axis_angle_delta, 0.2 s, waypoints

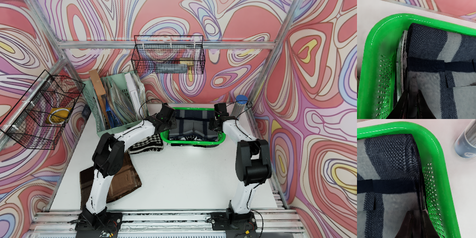R 468 -277 103, 55 -5 -83, -18 -98 -6, 9. L 492 -15 100, 62 -24 -74, -5 -96 27, 9. Camera -116 -60 888, 63 0 -78, 0 -100 -1

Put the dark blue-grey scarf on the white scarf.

right position: 0.2 -0.1 0.1; rotation: 0.61 0.08 0.79 0.6; gripper: 2.8
left position: -0.1 0.0 0.0; rotation: -0.11 -0.89 -0.45 0.4; gripper: 2.8
